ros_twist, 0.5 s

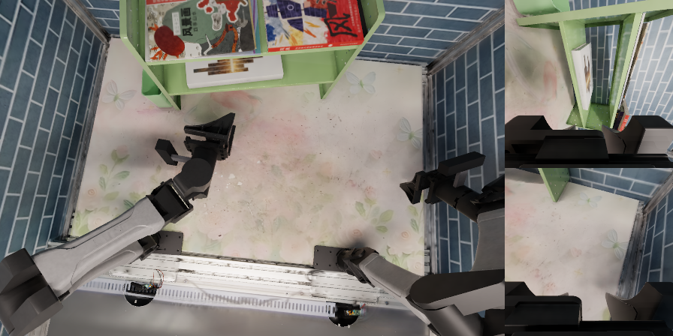R 249 -475 65, 58 25 -78, 38 -93 -1, 74. L 335 68 198, 97 -8 -21, 21 -2 98, 53. Camera 144 1 756, 15 1 -99, 9 -100 0

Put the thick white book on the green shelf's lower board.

right_twist: {linear: {x: 0.000, y: 0.000, z: 0.000}, angular: {x: 0.00, y: 0.00, z: 0.00}}
right_gripper: {position: 0.074}
left_twist: {linear: {x: -0.001, y: -0.002, z: 0.000}, angular: {x: 0.00, y: 0.00, z: 0.00}}
left_gripper: {position: 0.053}
